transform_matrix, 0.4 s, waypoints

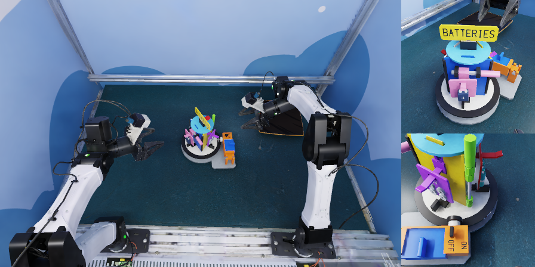R 427 -127 145, -5 83 -55, 100 6 0, 61. L 289 189 221, 54 -76 -35, -81 -58 1, 61. Camera -123 27 847, 57 2 -82, 2 -100 0
right matrix: -0.028 0.998 -0.048 0.427 0.550 0.056 0.833 -0.127 0.835 -0.003 -0.551 0.145; gripper: 0.061
left matrix: 0.213 -0.813 0.542 0.289 -0.278 -0.582 -0.764 0.189 0.937 0.012 -0.350 0.221; gripper: 0.061

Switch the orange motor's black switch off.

right matrix: -0.022 0.998 -0.064 0.424 0.550 0.066 0.832 -0.137 0.835 -0.017 -0.550 0.160; gripper: 0.085
left matrix: 0.211 -0.813 0.542 0.289 -0.278 -0.582 -0.764 0.189 0.937 0.011 -0.349 0.221; gripper: 0.086
